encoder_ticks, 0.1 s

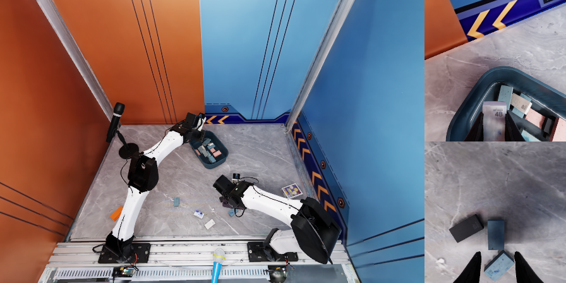R joints 46 78 43 -44 15 52, 200 -159 50, 32 -5 -95, -13 -99 1, 39. L joints -28 142 129 -33 0 -1, 574 2 110, 62 -31 -72, -45 -89 0, 23. Camera -126 -61 874, 64 0 -76, -1 -100 -1
2577,2934,2532,1550,2220,2642,39,1729,3666,3520,1673,2046,2036,23

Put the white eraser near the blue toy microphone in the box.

2577,2934,2532,1549,2220,2642,40,1722,3683,3524,1705,2053,2041,11
